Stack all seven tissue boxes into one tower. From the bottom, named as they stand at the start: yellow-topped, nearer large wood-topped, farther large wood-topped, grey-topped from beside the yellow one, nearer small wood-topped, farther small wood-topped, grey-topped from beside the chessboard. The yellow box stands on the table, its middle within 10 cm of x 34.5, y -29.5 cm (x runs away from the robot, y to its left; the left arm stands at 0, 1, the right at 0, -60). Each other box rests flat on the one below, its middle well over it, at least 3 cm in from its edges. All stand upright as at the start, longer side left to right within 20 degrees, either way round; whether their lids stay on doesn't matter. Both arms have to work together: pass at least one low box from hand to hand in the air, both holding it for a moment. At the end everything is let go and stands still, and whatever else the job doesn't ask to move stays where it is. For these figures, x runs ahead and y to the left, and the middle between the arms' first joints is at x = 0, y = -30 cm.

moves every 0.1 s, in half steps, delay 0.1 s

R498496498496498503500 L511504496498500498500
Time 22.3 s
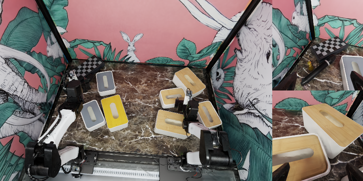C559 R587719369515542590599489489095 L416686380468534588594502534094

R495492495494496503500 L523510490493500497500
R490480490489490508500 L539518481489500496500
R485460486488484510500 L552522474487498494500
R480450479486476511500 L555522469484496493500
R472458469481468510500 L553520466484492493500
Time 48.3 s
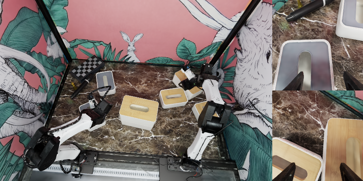C559 R587712397466579551583500556074 L441724351468571563589500545070

R527502527505508503500
R523500524505506503500
R523498524505506503500
R525500526505506503500
R527502526505508503500
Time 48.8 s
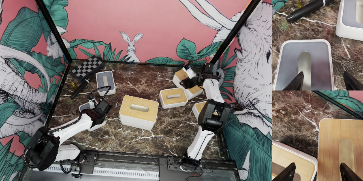C559 R590713400467578553585500553074 L441724351468571563589500545070

R527504524505508503500
R524502522504506501500
R522500520504504501500
R519496517504504501500
R517496513504504501500
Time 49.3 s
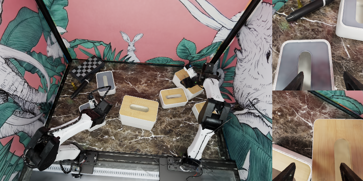C559 R591714402468578554586500551074 L441724351468571563589500545070

R516496511
R516496511
R516498509
R514498510
R507498507
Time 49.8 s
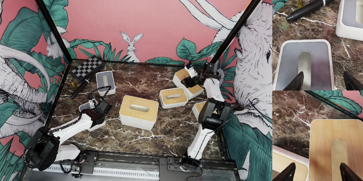C559 R593714403469577555587500550074 L441724351468571563589500545070

R501498504
R496498501
R496498501
R496498501
hold
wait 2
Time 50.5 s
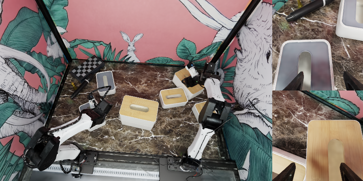C559 R594714404468577556587500550074 L441724351468571563589500545070

hold
R497520494
R496538491
R496558491
R496568489
R498558500
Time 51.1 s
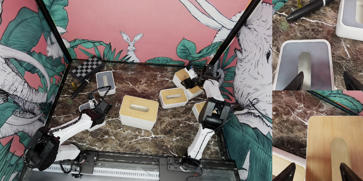C559 R593720403468577555587500550074 L441724351468571563589500545070

R499552506
R499538504
R498524498
R497516494
R497514492
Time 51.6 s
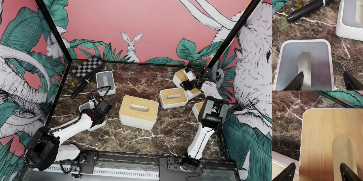C559 R594725404468576557587499550074 L441724351468571563589500545070

R496514491
R494514489
R496512491
R497506494
hold
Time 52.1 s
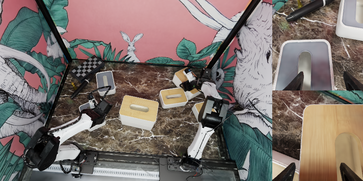C559 R593727403468577556587500550074 L441724351468571563589500545070

hold
R500500498500500498460
R500500498500500498460
R500498500500500498460
R502500498500500498460
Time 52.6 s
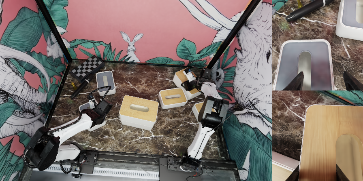C559 R593726403468577556587500549046 L441724351468571563589500545070

R502500498500500498460
R502500498500500498460
R502486498
R502470498
R508438501500494498490
R513406504500488498490
R509378504504480497490
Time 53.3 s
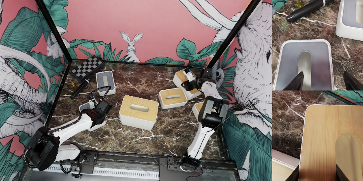C559 R593723402467579552586502551046 L441724351468571563589500545070

R507364507508474497490
R478370480506470499490
R449380454502466502490
R420390429499466506490
R406372420503466506490
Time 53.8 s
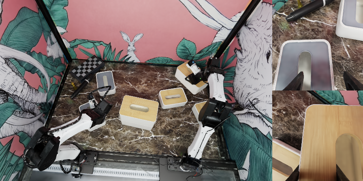C559 R592707399462581545578502562046 L441724351468571563589500545070

R421372445513474504490
R417352448521474504490
R417350446521476504490
R437378457519482505490
R428376450519480505490
